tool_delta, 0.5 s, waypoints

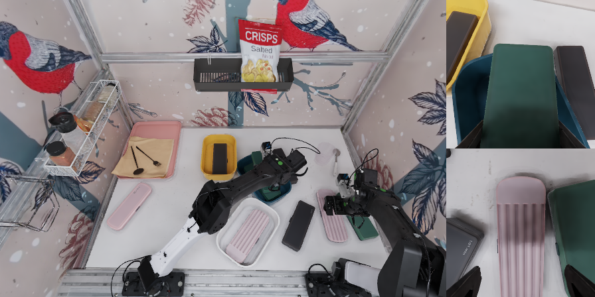R 429 802 360, 2 95 30, 100 -1 -4, 92. L 163 769 520, -12 74 66, 98 0 17, 68. Camera 881, -1 77 64, 100 1 0

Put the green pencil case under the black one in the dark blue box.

R500502521499500500501 L496501516498501495493
